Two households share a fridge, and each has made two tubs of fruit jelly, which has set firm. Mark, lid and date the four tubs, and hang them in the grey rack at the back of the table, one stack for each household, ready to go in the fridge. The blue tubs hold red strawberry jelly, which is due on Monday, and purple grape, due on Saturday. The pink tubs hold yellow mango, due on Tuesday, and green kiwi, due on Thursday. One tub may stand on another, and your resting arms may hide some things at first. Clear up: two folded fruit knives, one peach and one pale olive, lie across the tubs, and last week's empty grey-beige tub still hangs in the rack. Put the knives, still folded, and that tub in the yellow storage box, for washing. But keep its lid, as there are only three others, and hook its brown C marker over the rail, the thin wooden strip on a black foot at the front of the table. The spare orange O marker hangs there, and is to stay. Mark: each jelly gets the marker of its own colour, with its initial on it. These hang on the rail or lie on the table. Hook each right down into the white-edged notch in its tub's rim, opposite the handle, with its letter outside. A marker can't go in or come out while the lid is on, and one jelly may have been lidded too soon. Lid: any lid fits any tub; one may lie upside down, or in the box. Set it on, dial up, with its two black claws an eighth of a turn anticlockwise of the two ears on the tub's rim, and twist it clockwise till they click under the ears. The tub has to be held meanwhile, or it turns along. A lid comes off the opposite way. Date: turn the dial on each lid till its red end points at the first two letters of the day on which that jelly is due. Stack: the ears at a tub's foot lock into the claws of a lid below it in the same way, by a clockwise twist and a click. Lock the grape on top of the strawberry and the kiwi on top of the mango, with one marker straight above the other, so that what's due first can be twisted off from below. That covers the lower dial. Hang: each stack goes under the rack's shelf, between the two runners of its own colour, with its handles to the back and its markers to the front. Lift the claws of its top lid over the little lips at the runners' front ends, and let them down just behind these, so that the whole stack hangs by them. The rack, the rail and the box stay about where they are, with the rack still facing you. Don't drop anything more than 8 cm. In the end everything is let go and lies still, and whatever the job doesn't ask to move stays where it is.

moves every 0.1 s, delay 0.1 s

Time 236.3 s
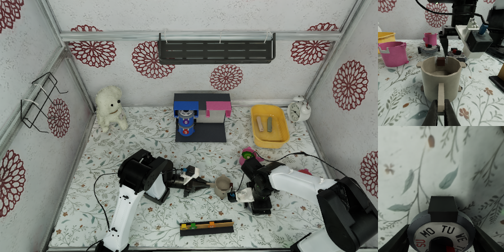C550 R567726329504600500499501600077 L523720347599506492492499400007

R494505502500500504490
R494504501500501504490
R494504501500501504490
R494504501500501504490
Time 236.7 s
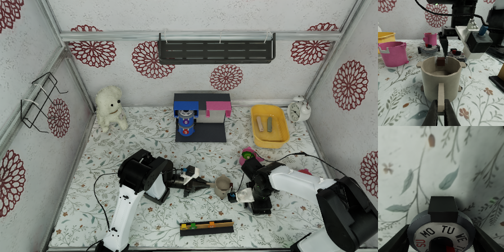C550 R567727330504600500497500600077 L523720347599506492492499400007

R494504501500501504490
R494504501500502504490
R494504501500502504490
R494504501500502504490
R494504501500502504490
R494504501500502504490
R494504501500502504490
R494504501500502504490
R494504501500502504490
R495501502502501505490
R497497504504500506490
R497501502502501505514
R497504500500502503514
R498485497499503502513
R499465493498503502500
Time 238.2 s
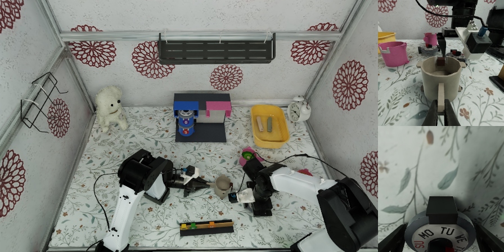C550 R568728330503600501497499600089 L523720347599506492492499400007

R493450496499515503495
R487441500501528504495
R480451505500543503477
R477462505497554502480
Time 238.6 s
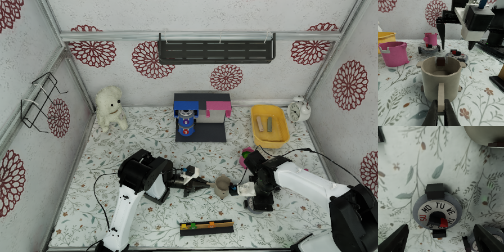C550 R567716332502600502510498599081 L523720347599506492492499400007

R473469508496559502473
R471473512497563502483
R469473514498564503477
R468473515499564503486
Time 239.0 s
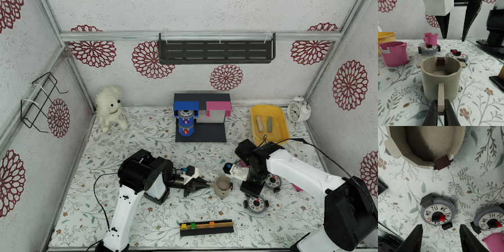C550 R560708337503600500557498582047 L523720347599506492492499400007

R466475518500564504492
R464478519501563504500
R467487521502558506500
R470495523503553508500
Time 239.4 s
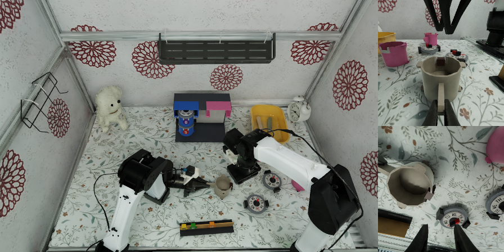C550 R550702344503600501592497538036 L523720347599506492492499400007

R481508514501541507500
R486517507501530506500
R490515501500518505500
R493513497498511504500
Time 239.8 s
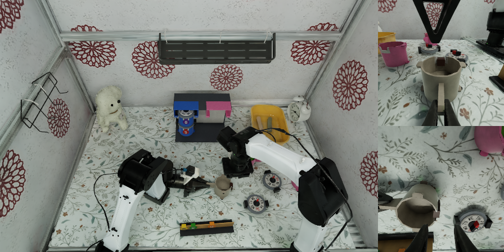C550 R547706347503600501600497503036 L523720347599506492492499400007

R492505498499507504500
R491500500500505505500
R491498499500504505500
R491497500500503505500
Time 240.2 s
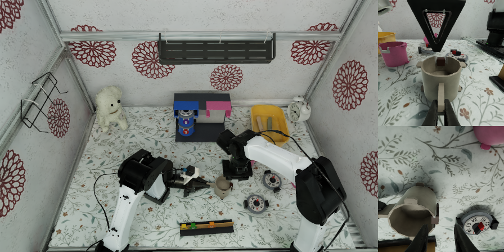C550 R547709346504600500600496498036 L523720347599506492492499400007

R491497499500503505500
R491497499500503504500
R493497499500503504500
R494497499500502503500
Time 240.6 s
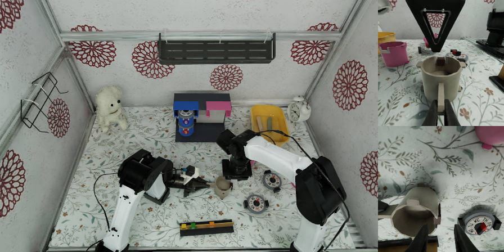C550 R546709346502600500600498496036 L523720347599506492492499400007

R496497500
R498497500
R499497500
R499497501
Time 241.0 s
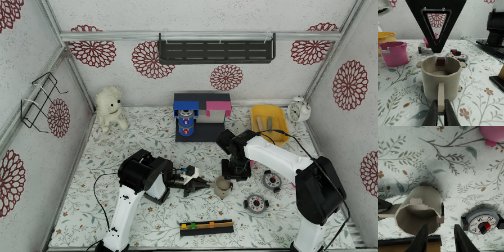C550 R546709346500600499600499494036 L523720347599506492492499400007

R499497501
R500497501
R500497501
R500497501
R500497501
R500497501
R500498501
R499498501
R497505501502501501500
R495514500503502502500
R497520498
R500525496500502500500
R502520497499501499500
